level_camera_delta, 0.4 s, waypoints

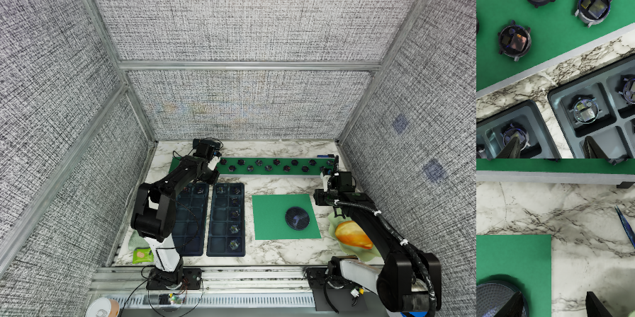R 370 771 430, 0 84 55, 100 0 1, 52. L -125 787 534, 14 92 36, 91 2 -41, 51. Camera 885, 0 77 64, 100 -1 0

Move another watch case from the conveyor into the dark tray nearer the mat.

R500500500500500500501 L457492617499491497501
